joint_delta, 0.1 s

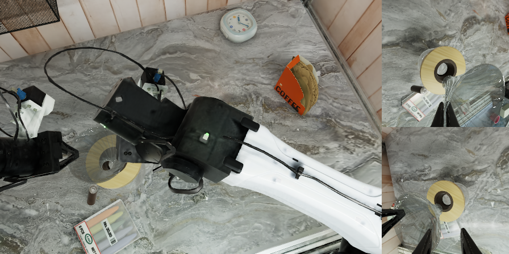R joints 48 114 122 -67 4 63, 339 45 249, 40 34 -85, -18 -88 -44, 35. L joints -9 103 105 -78 27 -1, 361 167 221, 13 -48 -87, -22 -87 45, 5. Camera 150 2 756, 34 -11 -93, -30 -95 0

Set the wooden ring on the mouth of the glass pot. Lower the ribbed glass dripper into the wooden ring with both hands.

R503503509503497507499 L489511510521497482495
